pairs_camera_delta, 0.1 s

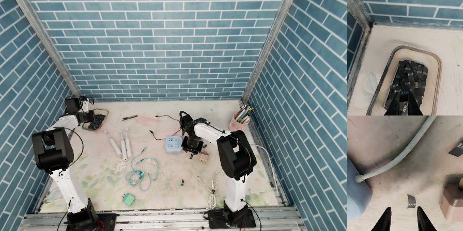R 93 200 940, -4 64 77, 94 29 -20, 36. L -495 2 1029, -7 -7 99, 99 -8 6, 13. Camera 881, 0 -65 -76

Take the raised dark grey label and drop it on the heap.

R: position x=+9 y=+15 z=+8 rotation rx=-1.8 ry=+1.6 rz=-2.0 grip=+1 | L: position x=+3 y=+16 z=+24 rotation rx=-0.6 ry=+1.4 rz=+1.7 grip=-13
